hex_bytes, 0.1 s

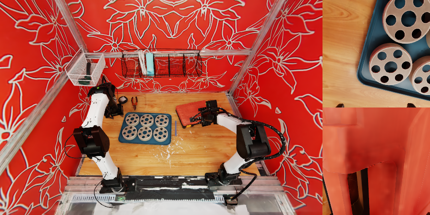R 276 789 556, -14 81 57, -20 -59 78, 83. L -296 673 485, 0 99 11, 97 -3 23, 59. Camera 865, -2 77 64, 100 2 0

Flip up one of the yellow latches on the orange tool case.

85F7D77948057F680E13E800800800800800800561
